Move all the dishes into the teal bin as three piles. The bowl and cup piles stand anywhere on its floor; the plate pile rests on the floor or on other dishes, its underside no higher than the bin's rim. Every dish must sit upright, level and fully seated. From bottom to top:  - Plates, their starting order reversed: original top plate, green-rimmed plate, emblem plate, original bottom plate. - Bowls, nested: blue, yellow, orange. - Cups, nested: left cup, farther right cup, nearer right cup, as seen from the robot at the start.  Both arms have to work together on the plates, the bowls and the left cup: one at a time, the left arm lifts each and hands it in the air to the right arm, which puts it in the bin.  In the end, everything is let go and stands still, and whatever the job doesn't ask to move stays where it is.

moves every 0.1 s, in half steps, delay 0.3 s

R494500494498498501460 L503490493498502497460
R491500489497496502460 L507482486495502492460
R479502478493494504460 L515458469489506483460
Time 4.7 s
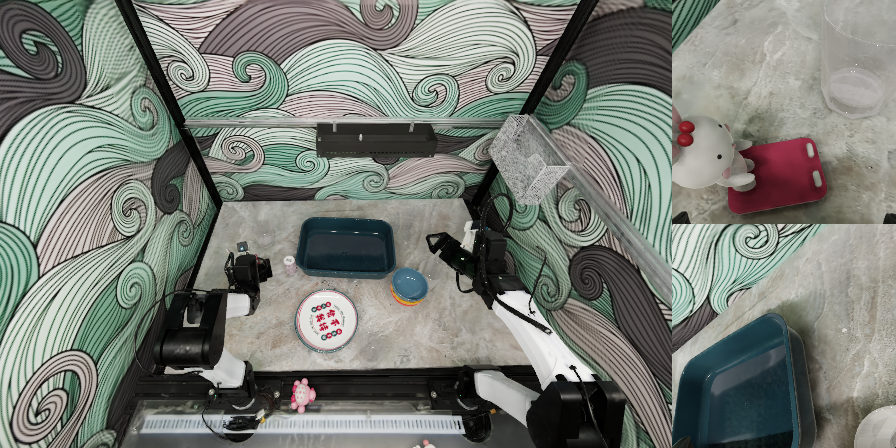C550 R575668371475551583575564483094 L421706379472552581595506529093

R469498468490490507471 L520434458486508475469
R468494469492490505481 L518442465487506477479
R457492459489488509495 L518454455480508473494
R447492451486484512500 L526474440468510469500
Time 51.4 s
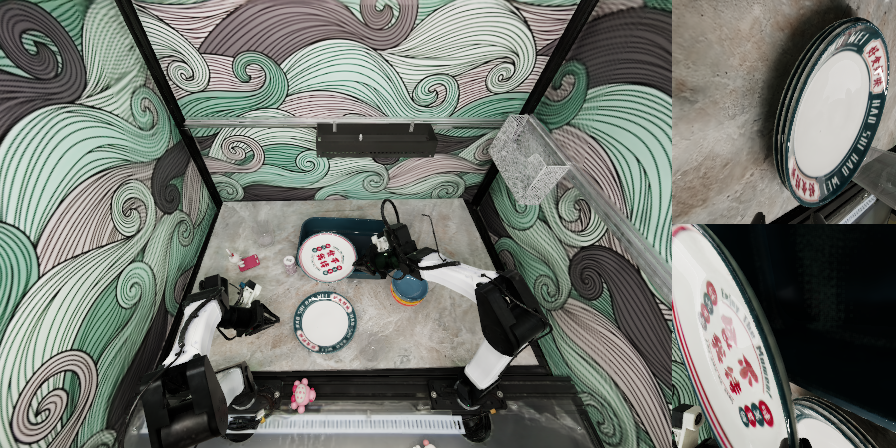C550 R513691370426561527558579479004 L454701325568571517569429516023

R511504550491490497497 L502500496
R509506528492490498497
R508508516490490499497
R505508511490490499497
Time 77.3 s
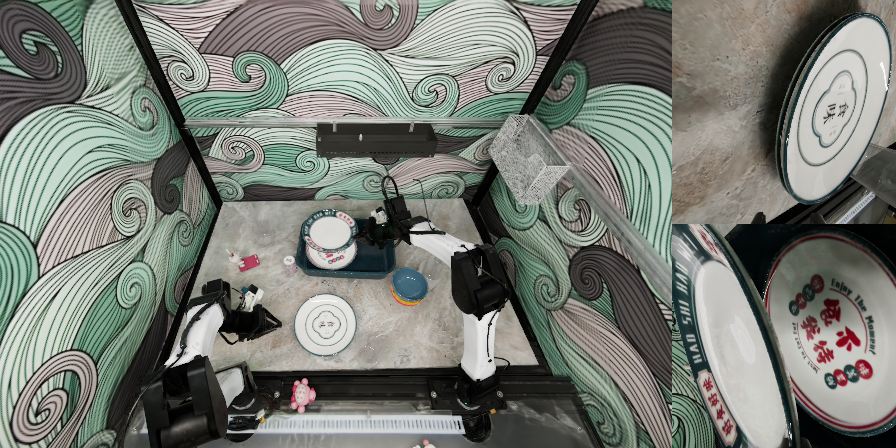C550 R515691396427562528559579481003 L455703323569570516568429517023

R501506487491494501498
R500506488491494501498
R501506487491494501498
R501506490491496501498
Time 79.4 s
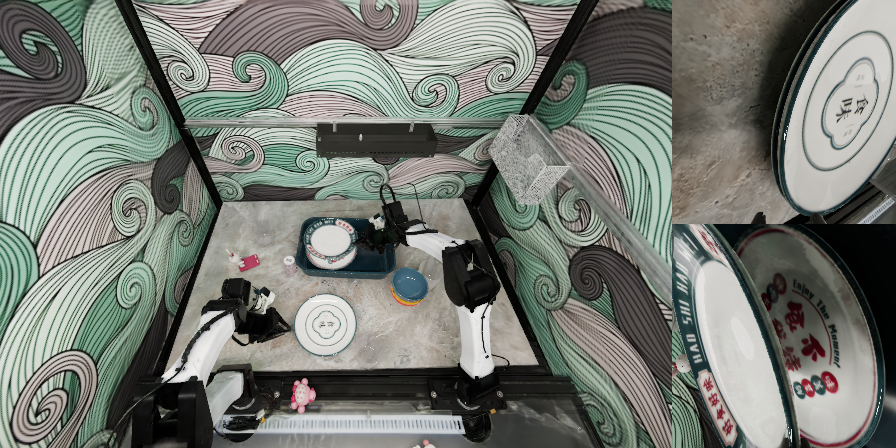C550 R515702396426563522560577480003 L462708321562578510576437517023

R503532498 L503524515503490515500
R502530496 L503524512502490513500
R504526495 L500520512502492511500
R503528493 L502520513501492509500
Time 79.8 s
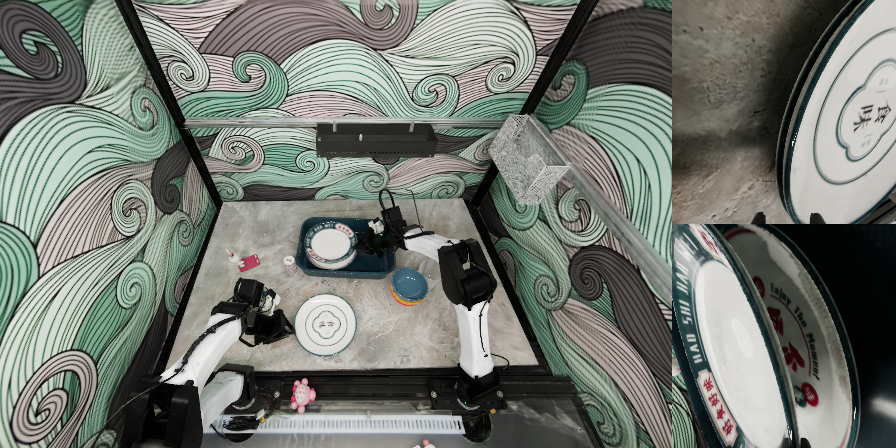C550 R515707396426563522560578480003 L464711320556582509580443518023

R503530493 L503522512503494508500
R505528492 L505522511503494508500
R505526492 L501518509503494505500
R505520492 L498512511503494505500
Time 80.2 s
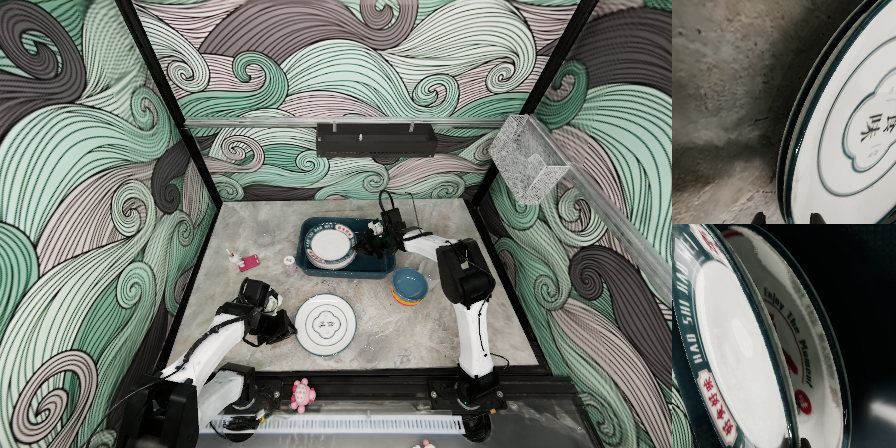C550 R515709397425563522560578481003 L465713321554584509581445520023

R506518494 L495510510503494505500
R506516494 L497508509503496505500
R506516494 L495508508503496505500
R504514495 L495508508503496505500
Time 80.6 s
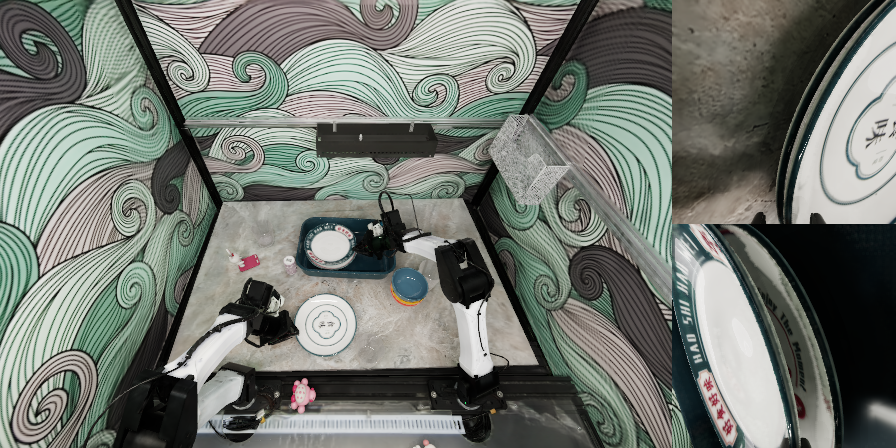C550 R515710396425562522560578481003 L466714321554584509582446520023

R502508496 L494508506503498505500
L498506504
L499504503
hold
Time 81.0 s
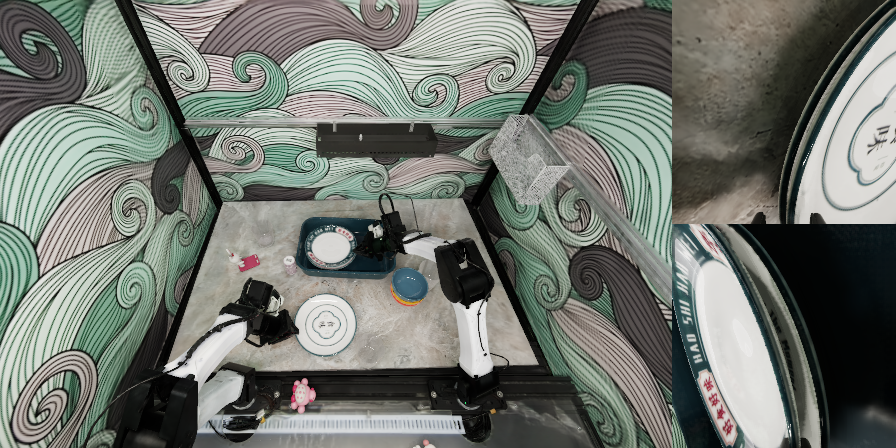C550 R515712396425563522560578481003 L466715321553584510582446521023

hold
hold
hold
R500500500500500500514 L501500497500500500476
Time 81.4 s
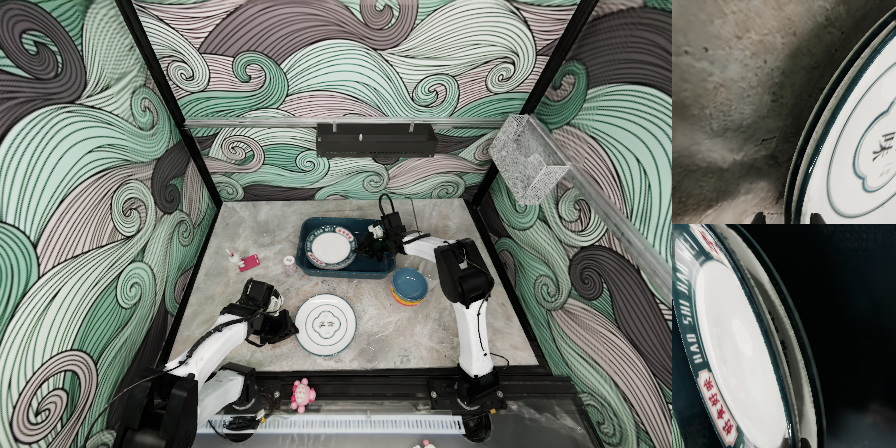C550 R515712396425563522560578481003 L465715322551585511583448521023

R500500500500500500509 L501500497500500500476
R502500499500500500506 L499500498500500500492
R503504498 L496504493497500502495
R503504498 L496504493498500504495
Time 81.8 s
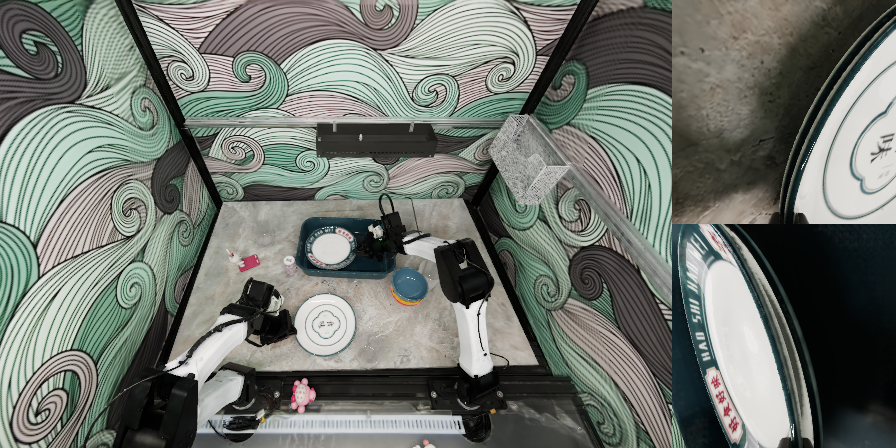C550 R515712396425562522559578481010 L466715322552585512582447521006

R502504496 L494504494498500504495
R501504497 L496504493
L496502493
L497502495
L497502495
L498502497
L498502497
L498502497
L498502497
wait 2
R509494496 L499492498500500500495
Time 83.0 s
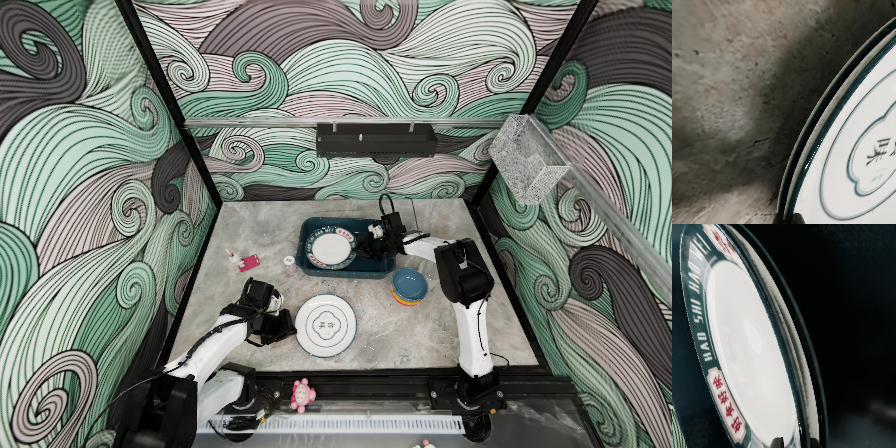C550 R515712396425562522559579482012 L466715323552584512582446521005

R520484494 L499484498
R526468492 L499458498501500497495
R531450489 L502434503502500492495
R529410490 L506402513507500488495
R521374491 L514376522510500482495
R518354469503500501514 L520370527513498480496
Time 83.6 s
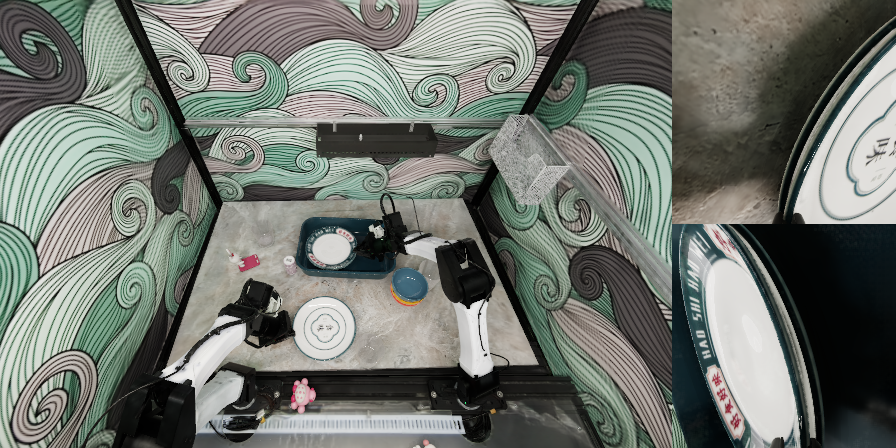C550 R517712395425562522559578481012 L464714320550586510583450523005

R521348448506498501513 L523378524512498478496
R528386422503498501507 L523408516509500477496
R531430408 L523428516506500477497
R532472403493500497500 L524440518509500477497
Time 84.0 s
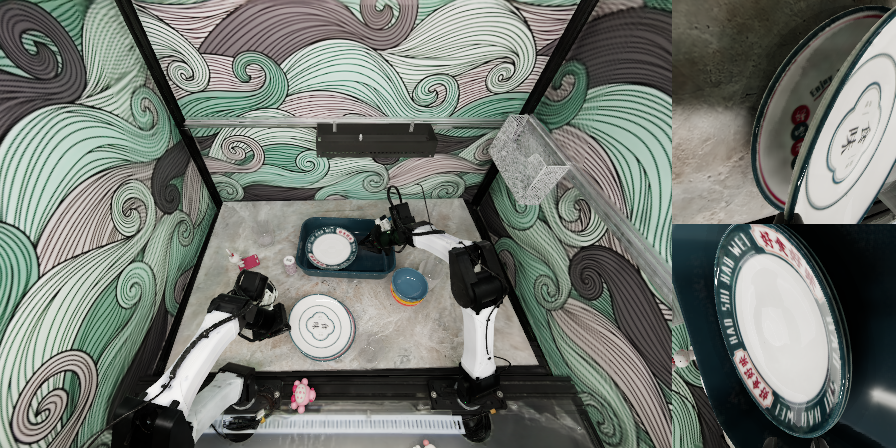C550 R520701394426564522560577480018 L463702321549587510584450523004

R523490433492500498500 L527446523512500478497
R521482436 L527450527514500477497
R521474434500500500500 L529454529515500476497
R526470416 L530454531515500476497
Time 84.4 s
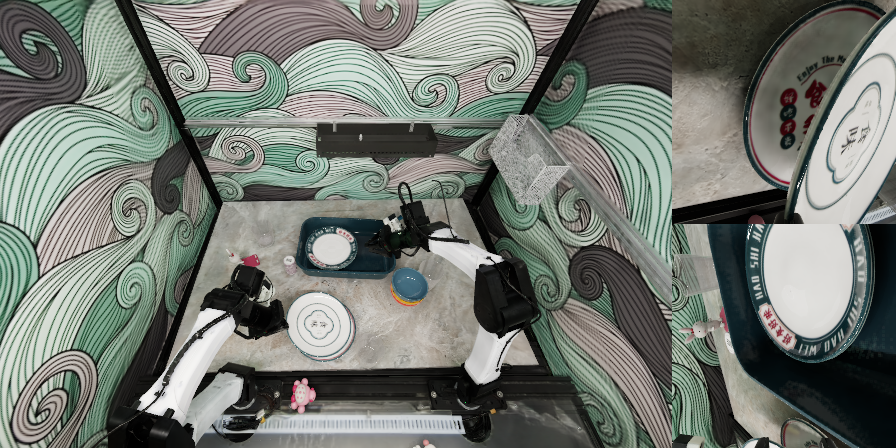C550 R525686380426563522560577481025 L463695319549587509584451524004

R518468440 L529454534516500477497
R513472439503500498500 L529454534516500477497
R507482431 L527458530515500479497
R511488411 L523470524512500482497
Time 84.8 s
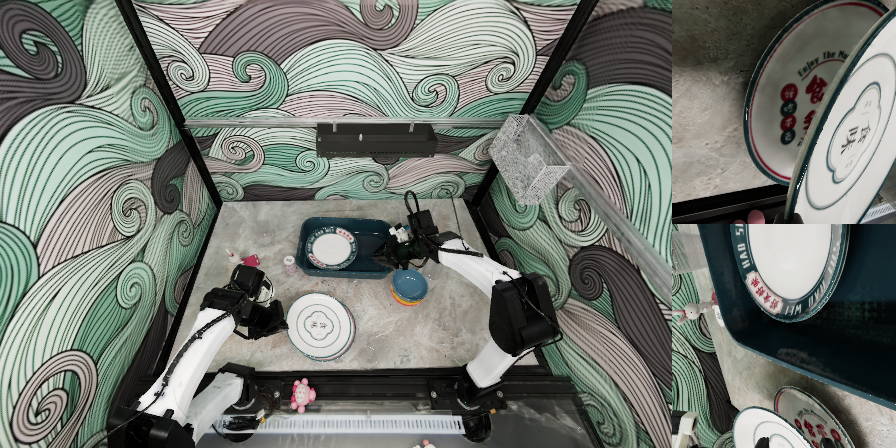C550 R529684369426564521561577479025 L463694319549587508583451525004

R508486432 L518482512507500486497
R500486438499504496500 L512490507503500491497
R495492434497504495500 L507494503
R490500416494506494500
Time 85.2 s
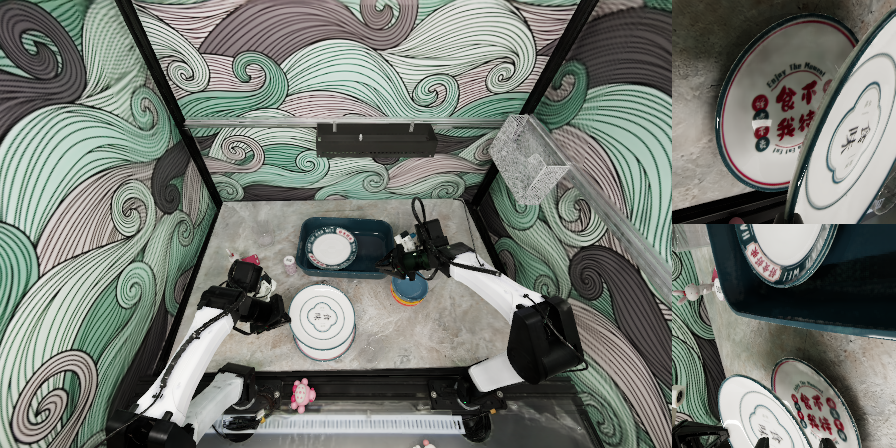C550 R531681358426564521561577481025 L465690322555583513580444522003

R496496438495506496500
R491496442497508495500
R483500442497510495500
R475506425496508493500
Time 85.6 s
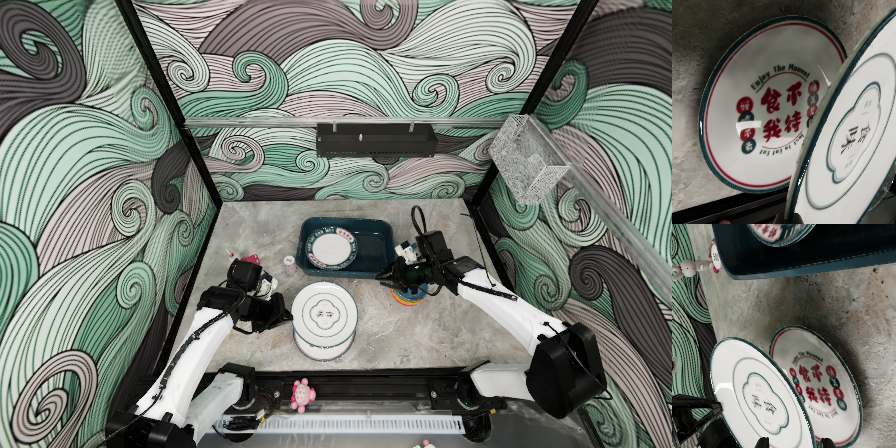C550 R529679346426564520562577483025 L466689323558580514578441521003

R483498449498510497500
R487494465499512498500
R489500472498514497500
R486502468499512496500
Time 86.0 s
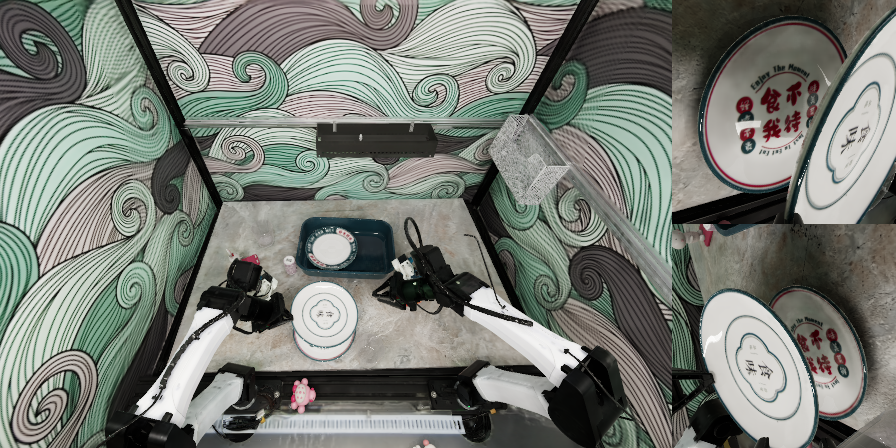C550 R525679333427566518564575483025 L467689323558580514578441521003

R488496474502510499500
R492494484502512499500
R493496490503512501500
R493496493503510501500
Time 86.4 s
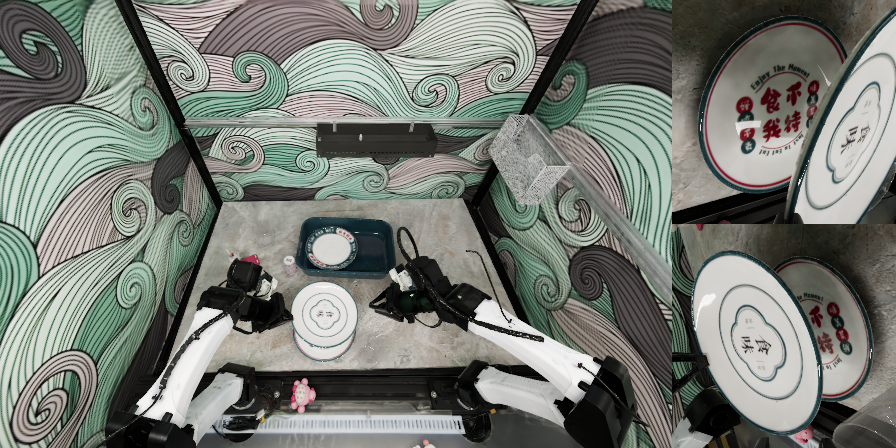C550 R523679326428568517565574481025 L467689323558580514578441521003

R493496497503510501500
R492492498503510501500
R492492495503508501500
R492492495504508502500
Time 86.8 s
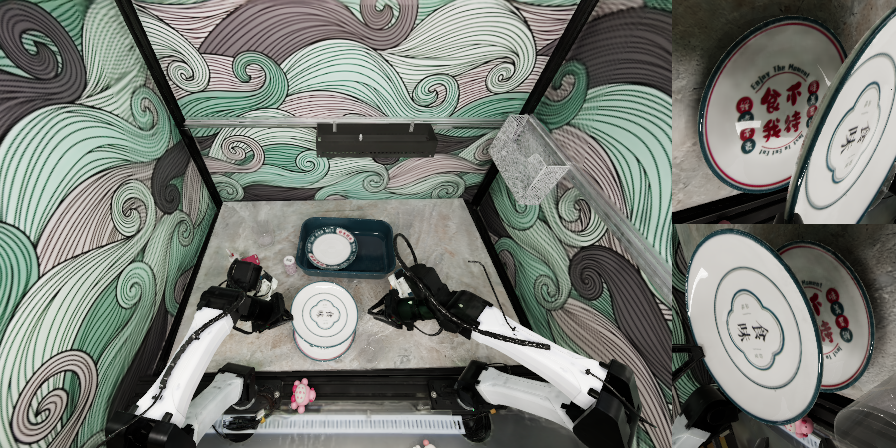C550 R522680322429568518566573480025 L467689323558580514578441521003

R497492502504508502500
R499494506504508502500
R499492510504508502500
R498492508504508502500
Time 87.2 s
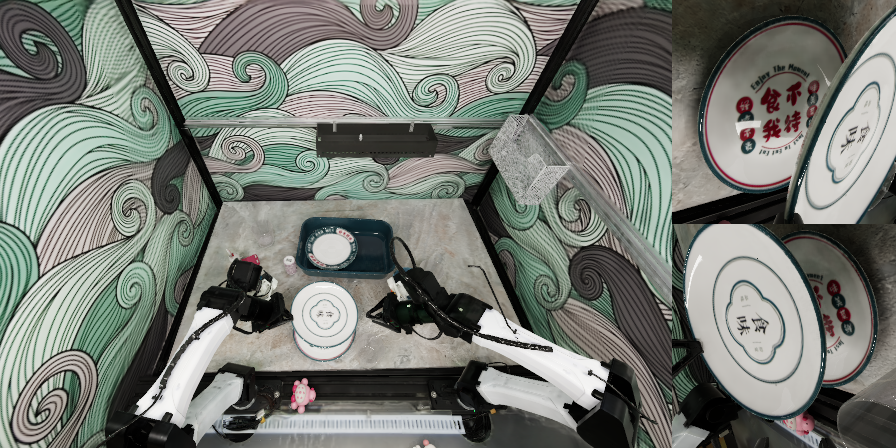C550 R521680320430569518566572480025 L467689323558580514578441521003

R498492508504506502500
R498492508504506502500
R498492508504506502500
R497494507
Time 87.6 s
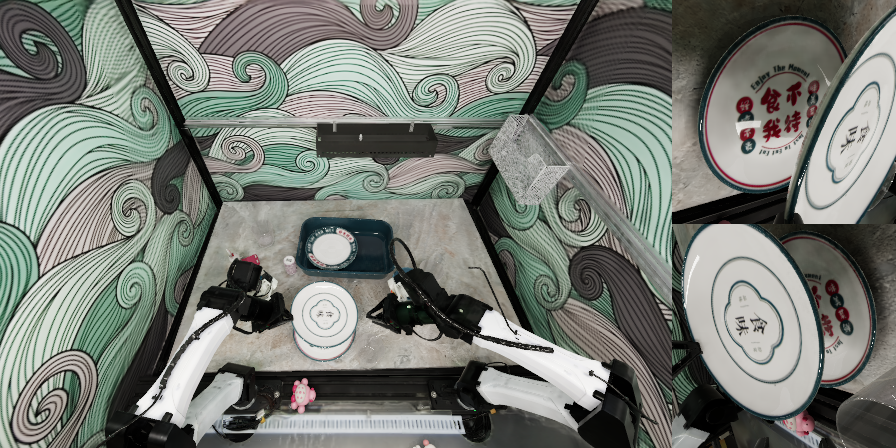C550 R521680320430569519566572479025 L466689323558580514578441521003

R498496504
hold
hold
hold
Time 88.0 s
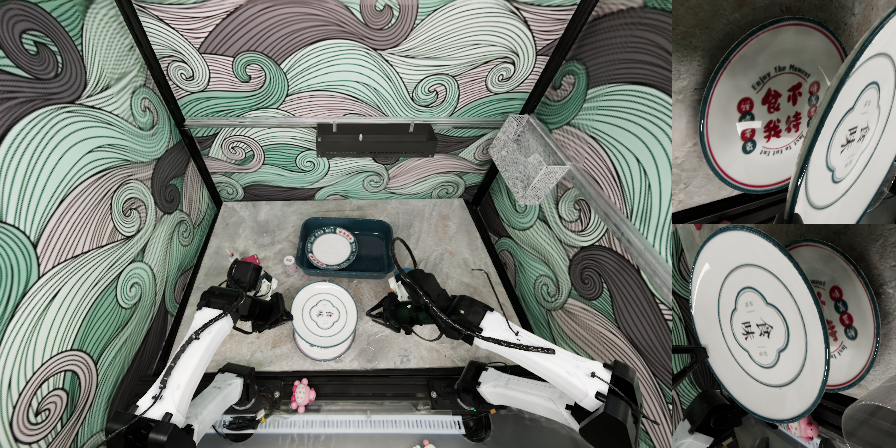C550 R521679321430568521565573479025 L466689323557581514578441521003

hold
R494512499501498504500
R488524500501498509500
R478546500499498517500
R469550501499498524500
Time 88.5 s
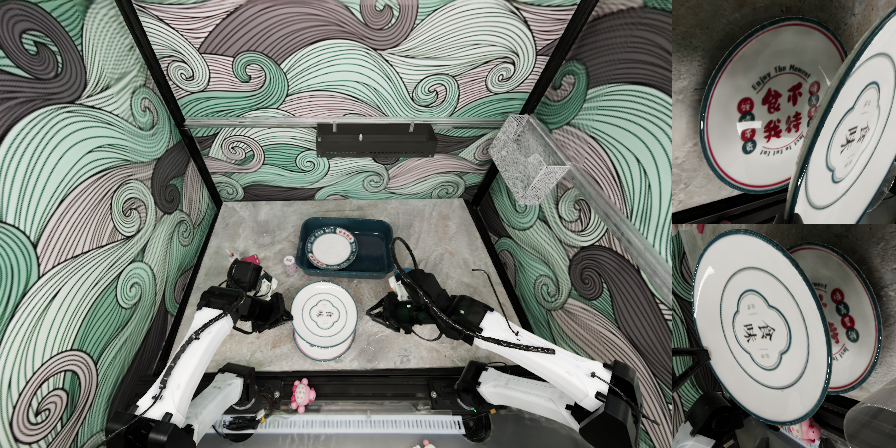C550 R520679321430568522564573478025 L466689323557581514578441521003

R468532502502496525500
R463518505503496527500
R462506508504496528500
R464510504503496527500
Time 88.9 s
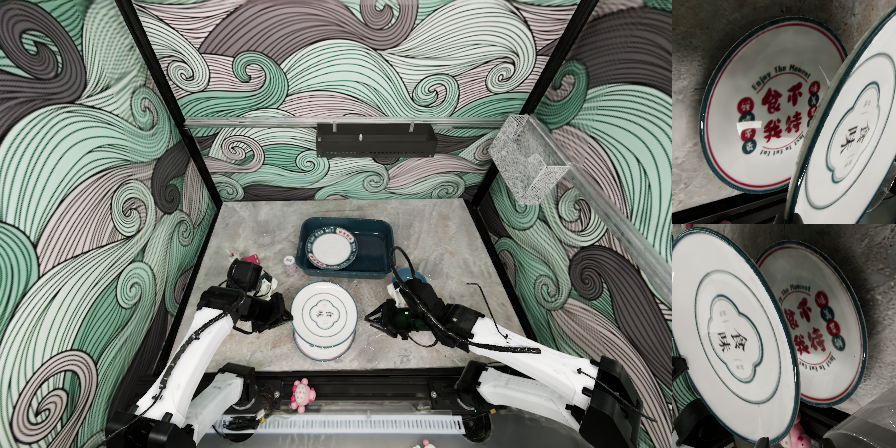C550 R520689321428566522562575477025 L466689323557581514578441521003

R469510504503496522500
R473498503502496518500
R473492503503496515500
R475492502502494513500
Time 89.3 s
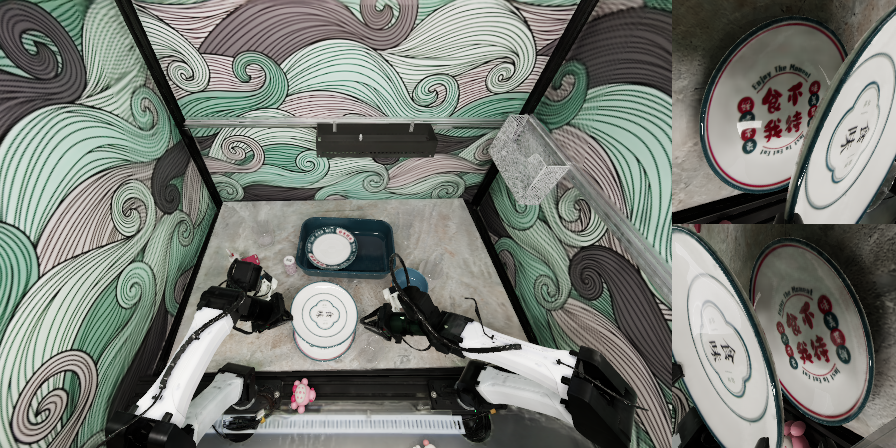C550 R517695321423559523555581477025 L466689323557581514578441521003

R478502500499494510500
R484504498500496507500
R482502498500496507500
R480500499501496504500
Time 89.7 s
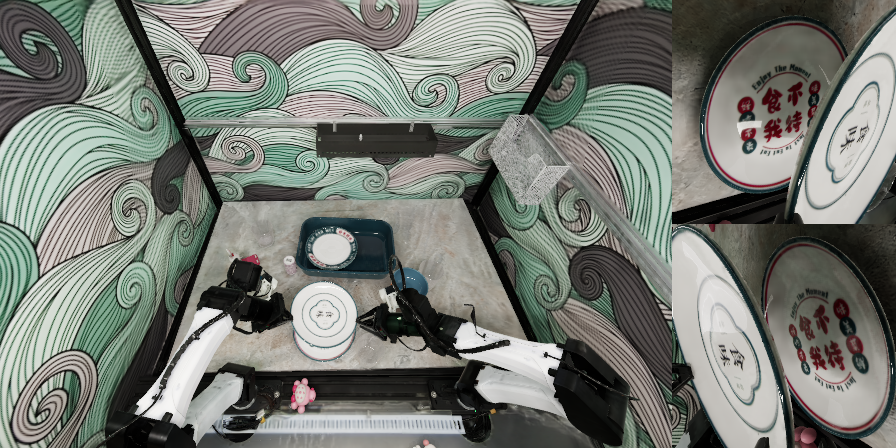C550 R514695322419554524550584478025 L466689323557581514578441521003

R481502500
R487500502
R489494505
R492494505
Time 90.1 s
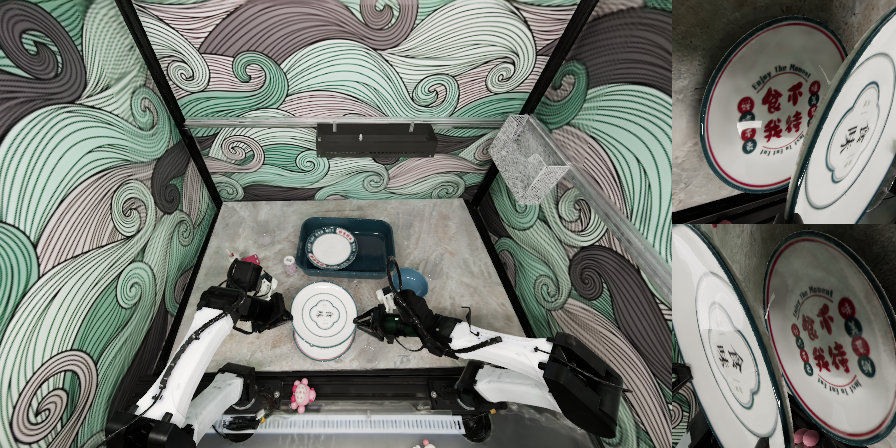C550 R512697322418553522549585478025 L466689323557581514578441521003

R493494504
R493494504
R493494504
R493494504
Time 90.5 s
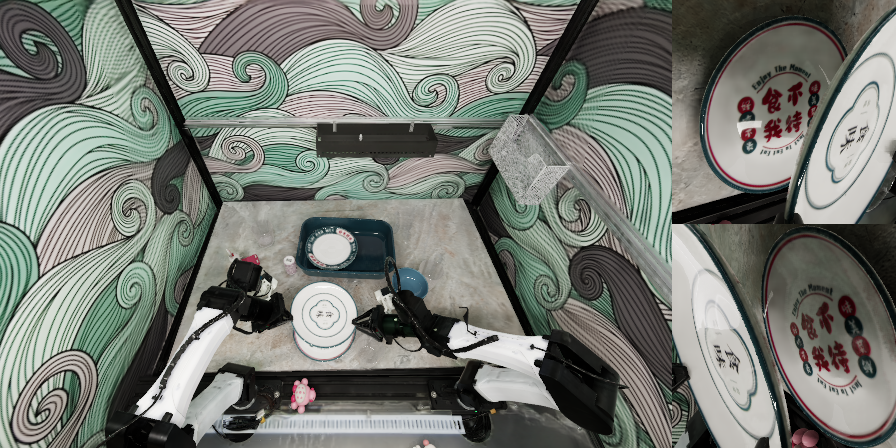C550 R511697322418553522549585478025 L466689323557581514578441521003

R495494503
R496494501
R496494501
R498494501
R498496501
